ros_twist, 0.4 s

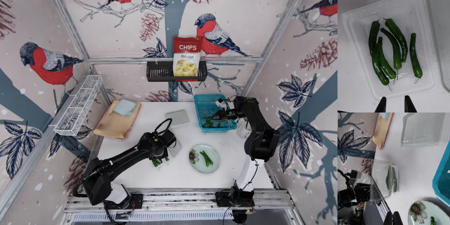R 398 -212 225, 10 89 -45, 22 -46 -86, 0. L 215 117 128, 25 4 -97, 17 -99 0, 21. Camera -107 60 898, 64 -1 -77, -2 -100 0

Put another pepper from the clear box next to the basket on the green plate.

right_twist: {linear: {x: 0.000, y: 0.000, z: 0.000}, angular: {x: 0.00, y: 0.00, z: 0.00}}
right_gripper: {position: 0.000}
left_twist: {linear: {x: 0.021, y: -0.023, z: -0.045}, angular: {x: -0.27, y: 0.03, z: 0.19}}
left_gripper: {position: 0.022}
